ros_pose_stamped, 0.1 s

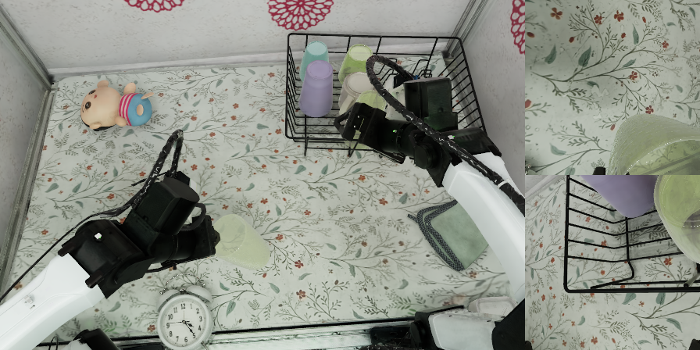R 374 -206 208, 62 38 -69, -12 -82 -56, 92. L 192 87 166, 30 -45 -84, -1 -88 47, 7. Camera -40 -3 835, 47 -1 -88, -7 -100 -2
right_pose: {position: {x: 0.3737, y: -0.2058, z: 0.2081}, orientation: {x: -0.907, y: 0.149, z: -0.297, w: 0.259}}
right_gripper: {position: 0.0925}
left_pose: {position: {x: 0.1922, y: 0.0869, z: 0.1655}, orientation: {x: 0.959, y: 0.034, z: 0.151, w: 0.238}}
left_gripper: {position: 0.0065}

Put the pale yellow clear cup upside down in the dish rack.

right_pose: {position: {x: 0.3457, y: -0.1815, z: 0.2313}, orientation: {x: -0.864, y: 0.165, z: -0.294, w: 0.375}}
right_gripper: {position: 0.0929}
left_pose: {position: {x: 0.2098, y: 0.0615, z: 0.1909}, orientation: {x: 0.916, y: 0.074, z: 0.125, w: 0.374}}
left_gripper: {position: 0.0000}
